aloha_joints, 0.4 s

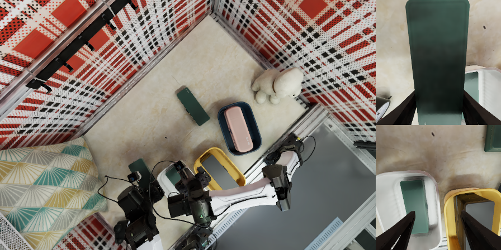R joints 63 132 124 -79 15 70, 253 84 118, 25 -7 -96, -16 -99 3, 80. L joints -8 93 70 -53 2 6, 341 247 119, 23 -7 -97, -25 -97 1, 68. Camera 400 -42 882, 2 -2 -100, -69 -72 0
[-0.147, 1.628, 1.228, -0.920, 0.042, 0.101, 0.78, 1.092, 2.298, 2.160, -1.376, 0.266, 1.218, 0.92]

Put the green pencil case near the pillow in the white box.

[-0.552, 1.270, 0.926, -0.972, -0.098, -0.430, 0.59, 0.786, 2.060, 1.787, -1.099, 0.263, 0.878, 0.99]
